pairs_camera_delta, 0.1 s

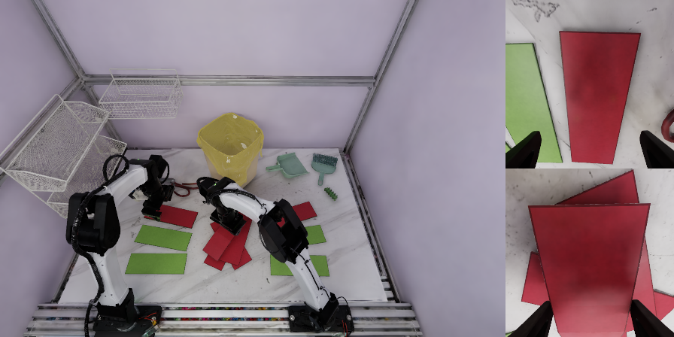R -90 225 922, 3 65 76, 81 43 -40, 73. L -358 159 958, -2 66 75, 21 -73 65, 89. Camera 905, 1 -63 -78

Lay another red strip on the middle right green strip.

R: position x=-5 y=-11 z=-13 rotation rx=+1.1 ry=-2.0 rz=+0.9 grip=-5 | L: position x=+1 y=-11 z=-8 rotation rx=+1.6 ry=+0.3 rz=-0.4 grip=-1
